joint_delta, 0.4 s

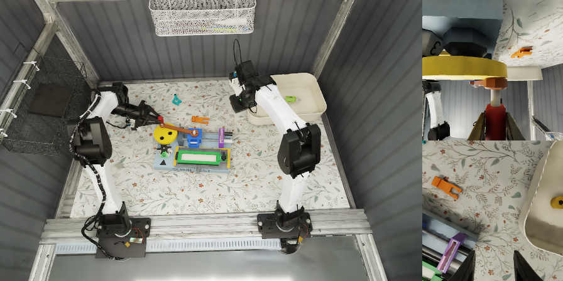R joints 18 108 101 -58 0 -4, 431 -157 182, 40 15 -90, 38 -93 1, 43. L joints 2 122 100 -70 56 -86, 410 180 132, 0 -83 -56, 100 0 1, 19. Camera -182 -48 959, 50 1 -86, -3 -100 -3

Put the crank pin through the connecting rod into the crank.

R500500500500500500501 L512523483509525532481
